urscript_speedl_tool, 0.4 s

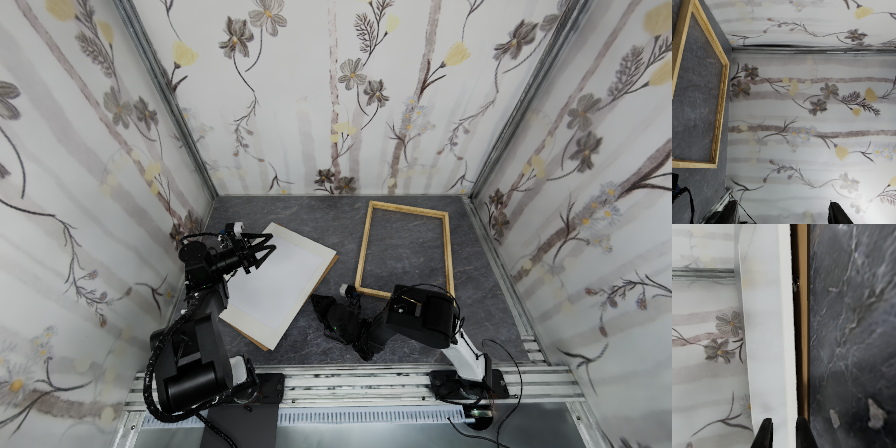R -61 853 388, -62 31 72, 24 95 -20, 10. L -177 617 443, 86 0 51, -1 -100 1, 47. Camera 880, 1 77 64, 100 -1 0

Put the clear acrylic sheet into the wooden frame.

speedl(in_tool([0.002, -0.001, 0.000, 0.02, 0.00, -0.03]), a=5) # right
rq_move(255) # right
speedl(in_tool([0.000, 0.000, 0.000, 0.00, 0.00, 0.00]), a=5) # left
rq_move(129) # left
